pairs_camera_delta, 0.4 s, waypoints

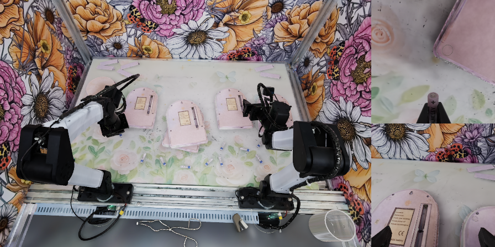R 301 -97 902, -15 -66 74, 99 -10 11, 93. L -281 36 885, -3 38 92, 93 -33 17, 9. Camera 842, 0 -51 -86

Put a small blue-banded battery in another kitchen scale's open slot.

R: position x=+0 y=+0 z=+0 rotation rx=+0.1 ry=+0.0 rz=+0.0 | L: position x=+35 y=-89 z=-37 rotation rx=+7.9 ry=+4.2 rz=+10.3 grip=-9
